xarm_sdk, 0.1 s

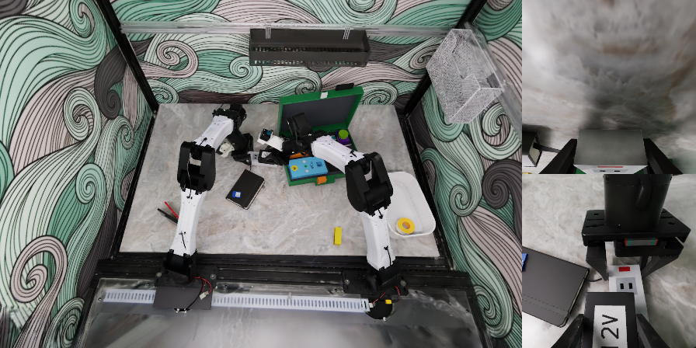R 433 53 87, 12 76 -64, 99 -15 1, 44. L 468 121 18, -4 -38 -92, 100 -9 0, 54. Camera -159 45 956, 50 3 -86, 3 -100 -1
right.set_servo_cartesian([433.5, 53.0, 87.2, 178.8, -50.0, 82.2])
right.set_gripper_position(405)
left.set_servo_cartesian([468.4, 121.4, 18.4, -179.8, 22.6, 84.7])
left.set_gripper_position(503)

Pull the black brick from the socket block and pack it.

right.set_servo_cartesian([403.1, 35.0, 92.1, 183.6, -44.7, 73.3])
right.set_gripper_position(290)
left.set_servo_cartesian([467.8, 121.2, 17.1, -179.6, 22.6, 84.8])
left.set_gripper_position(647)
